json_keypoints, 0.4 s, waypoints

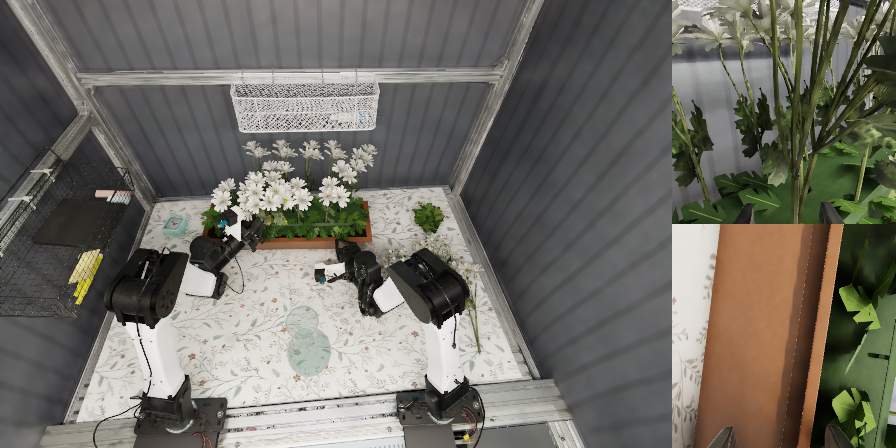R 431 -81 73, 89 39 -24, 21 14 97, 44. L 462 148 190, 75 -64 17, -64 -76 -6, 31. Camera -123 -39 880, 63 -3 -78, -3 -100 2
{"right": {"points": [324.6, -127.8, 102.7, 424.6, -85.5, 42.5, 437.7, -76.7, 104.2]}, "left": {"points": [372.4, 224.7, 169.3, 445.6, 128.2, 188.4, 478.2, 166.9, 191.5]}}

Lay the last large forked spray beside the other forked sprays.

{"right": {"points": [330.9, -127.6, 106.4, 434.1, -84.7, 52.4, 444.4, -78.0, 114.7]}, "left": {"points": [373.8, 223.1, 168.6, 446.1, 126.0, 187.9, 478.4, 163.6, 191.6]}}
